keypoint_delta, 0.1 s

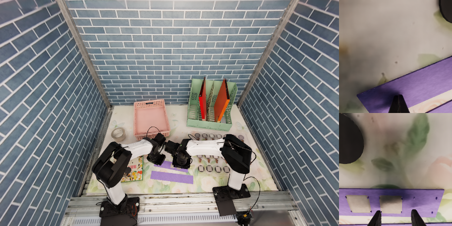R 76 865 321, -2 100 -2, 98 2 -17, 35. L -56 876 347, 21 98 -3, 86 -20 -47, 0. Camera 891, 1 75 66, 100 -1 0

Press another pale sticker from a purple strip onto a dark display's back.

R494500502496500508505501506 L497505497496502494496501495
